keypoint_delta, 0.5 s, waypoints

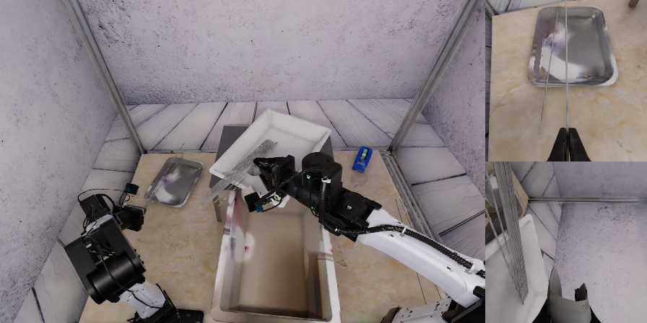R 23 499 445, -69 16 70, -11 -99 11, 21. L -386 794 503, 21 65 73, 96 0 -28, 2. Camera 883, -3 74 68, 100 4 0

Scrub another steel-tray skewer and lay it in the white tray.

R499500499502497502502506501 L543429483473502506481502499
